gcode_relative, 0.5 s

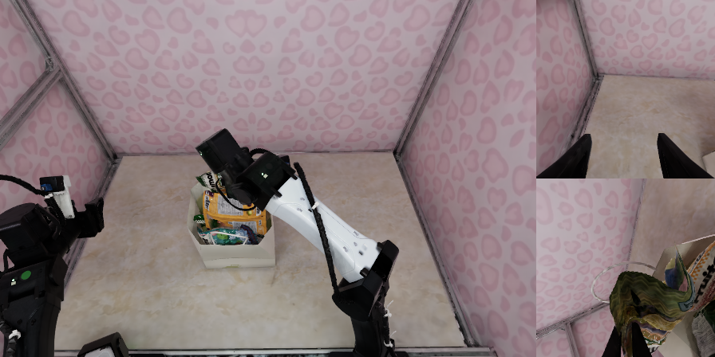R 370 16 349, 79 16 -60, -58 -16 -80, 10. L 299 373 302, 93 8 -35, 9 -100 0, 64. Camera -116 -66 880, 64 1 -77, -1 -100 -1

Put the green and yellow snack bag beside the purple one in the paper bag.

T1 G91 G1 X0.3 Y-0.2 Z0.9 A0.1 B0.0 C-0.2 S8.7
T2 G91 G1 X0.0 Y0.0 Z0.0 A0.0 B0.0 C0.0 S63.9
